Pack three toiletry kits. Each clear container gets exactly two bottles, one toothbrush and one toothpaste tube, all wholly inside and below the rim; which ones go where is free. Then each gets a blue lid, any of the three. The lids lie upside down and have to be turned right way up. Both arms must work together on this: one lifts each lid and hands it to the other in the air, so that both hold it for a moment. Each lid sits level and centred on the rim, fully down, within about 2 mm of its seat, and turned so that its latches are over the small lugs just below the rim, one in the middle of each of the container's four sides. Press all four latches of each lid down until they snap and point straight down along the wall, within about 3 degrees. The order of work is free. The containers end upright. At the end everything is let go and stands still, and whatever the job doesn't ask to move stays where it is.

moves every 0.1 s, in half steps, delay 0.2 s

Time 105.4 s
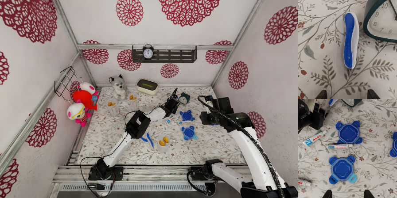C550 R581656346496583556600500507032 L552713409535563569589502454045

L506472507504500495500
L499506502
L495526496
L495526496496500505500
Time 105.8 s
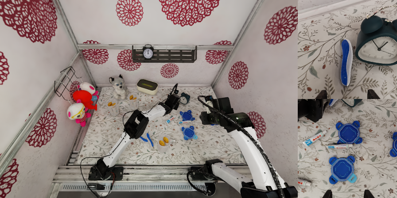C550 R581656346496583556600500507032 L555699412540556573588498452045

L495526496
L495526496
L495524496
L495524496
L495524496
L495524496
L495522497
L496518498
L498514499
L498512499
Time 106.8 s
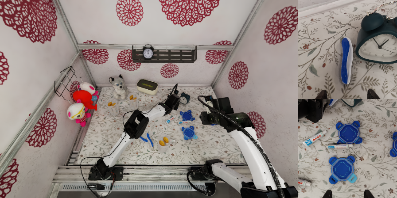C550 R581656346496583556600500507032 L554700411540556572588499452045

L498512499
L498510499
L500506500
hold
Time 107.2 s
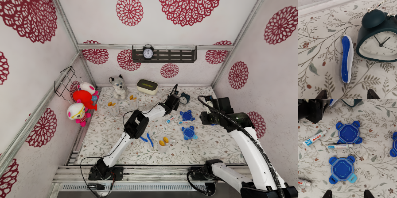C550 R581656346496583556600500507032 L554702411539557572588499452045

hold
L502496501
L501494503
L503502504
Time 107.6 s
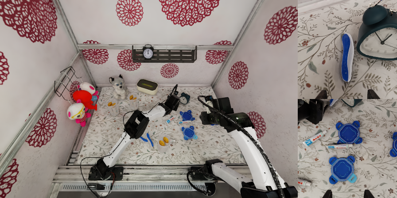C550 R581656346496583556600500507032 L554703411539558572588499452045

L504508506
L508520515499500502500
L514526526
L520526534
L519528535
L517526530502500496500
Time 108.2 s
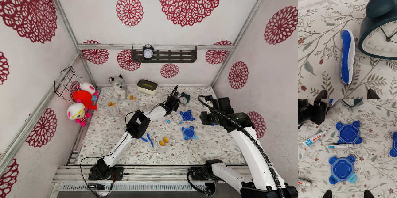C550 R581656346496583556600500507032 L555708413538559571588500453045

L516524523
L511518514
L511510510
L510500507
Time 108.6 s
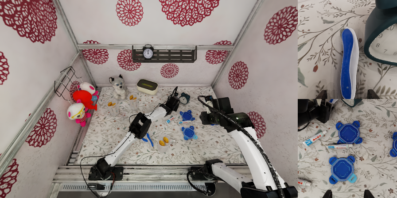C550 R581656346496583556600500507032 L557714418538559571588500453045

L508496506
L505496504
L504496502
L504496502
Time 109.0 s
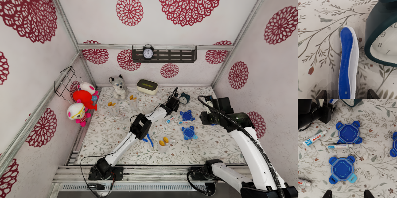C550 R581656346496583556600500507032 L558717419539558571588499453045

L504496502
L504496502
L502496501
L502496501
L502496501
L502496501
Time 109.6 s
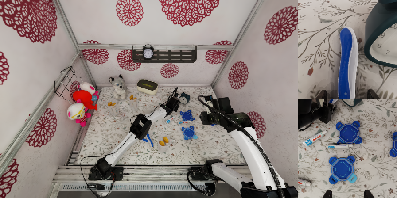C550 R581656346496583556600500507032 L558717419539558572588499453045

L502496501
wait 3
L500498500501498498495
L500498500501498498495
L500498500501498498492
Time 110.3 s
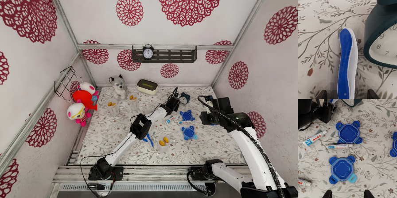C550 R581656346496583556600500507032 L558717419539558572588499453044

L500498500500498500492
L500498500500498500492
L500498500500500500492
L500498500500500500492
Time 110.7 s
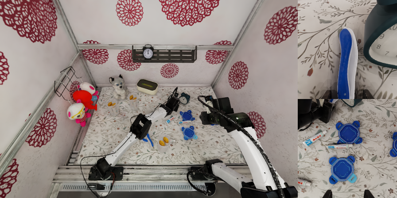C550 R581656346496583556600500507032 L558717419539558572588499453033

L500500500500500500492
L500498500500500500492
L500498500500500500492
L500498500500500500492
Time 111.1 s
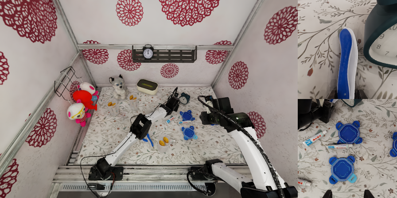C550 R581656346496583556600500507032 L558717419539558572588499453023

L500498500500500500492
L500498500500500500495
L500498500500500500495
L500498500500500500506
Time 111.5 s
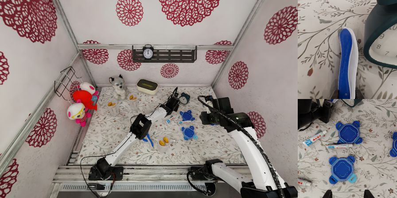C550 R581656346496583556600500507032 L558717419539558572588499453017

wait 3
L498496499
L496490498499500502500
L495476496
L494462493496500503500
L494450489495500502500
L493436481493500501500
L493432477492500498500
L494428471493500497500
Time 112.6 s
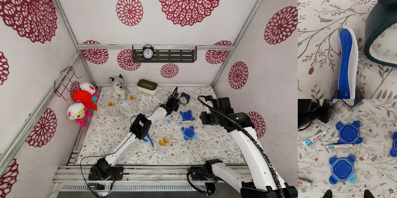C550 R581656346496583556600500507032 L557716418538560571588499453017

L495430469492500494500
L496434467492502494500
L494436466492502494500
L491440463492502494500
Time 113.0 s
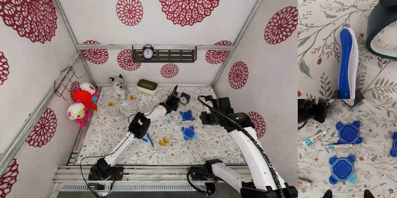C550 R581656346496583556600500507032 L555712415536564568589498454017

L490440460490502493500
L491438458491502491500
L491436458491502491500
L492438456491502491500
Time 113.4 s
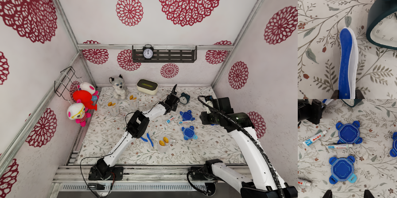C550 R581656346496583556600500507032 L552710411535568564589496455017

L491438454491502491500
L490442451488500492500
L488444446486500491500
L486446440485500491500
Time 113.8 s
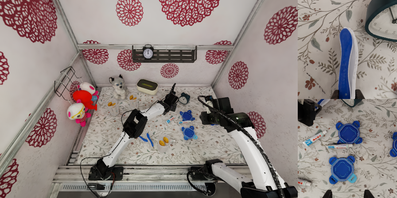C550 R581656346496583556600500507032 L548706406535572560590492457017

L476444420475496488500
L470440404467494485500
L462426374455488479500
L457416352446482474500
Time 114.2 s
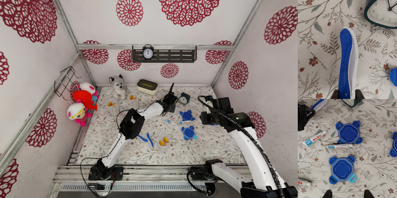C550 R581656346496583556600500507032 L544702398535577554591486460017

L454404330434474471500
L453398319426468470500
L452398312419464471500
L448402310415460473500
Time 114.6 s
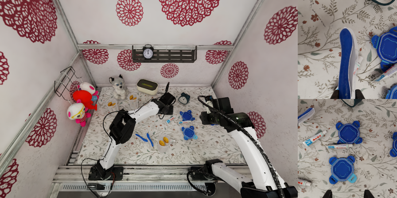C550 R581656346496583556600500507032 L538692381539583540591471472017

L443406310413460479500
L440410313413460483500
L437414320414460490500
L436418326415462493500
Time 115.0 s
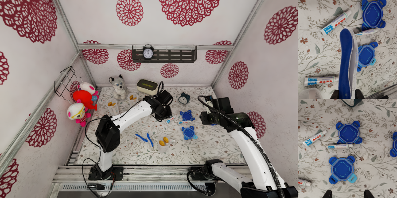C550 R581656346496583556600500507032 L531672355548586516587451507017

L441426338416462500500
L449428350417462503500
L469438373419464508500
L483446390422464512500
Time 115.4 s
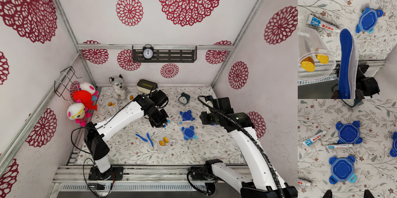C550 R581656346496583556600500507032 L524661336551586496580453537017

L500470420431470514500
L514498442439476518500
L517528464452486517500
L515534474465492512500
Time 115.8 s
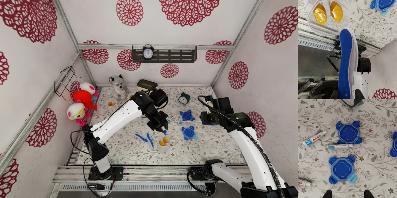C550 R581656346496583556600500507032 L523652322553582477571473565017

L503524475479498508500
L496516476485500504500
L494512475487502505500
L493510477488502503500
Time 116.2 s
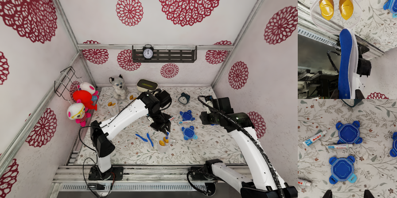C550 R581656346496583556600500507032 L526656321549581469569485571017

L495504478490502502500
L495504478490502502500
L495504478490502502500
L495504478490502502500
L494504480490502502500
